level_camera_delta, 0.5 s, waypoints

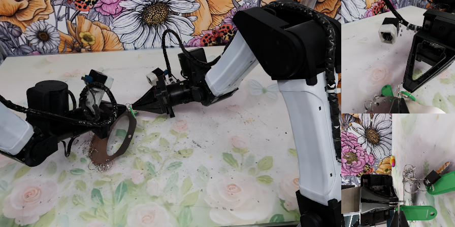R -97 442 474, -96 21 -16, 21 98 6, 1. L -138 439 459, 66 32 67, 72 -4 -69, 3. Camera 512, -1 71 71, 100 2 0

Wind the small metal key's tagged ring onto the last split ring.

R505462501491514508499 L505461506509512493497
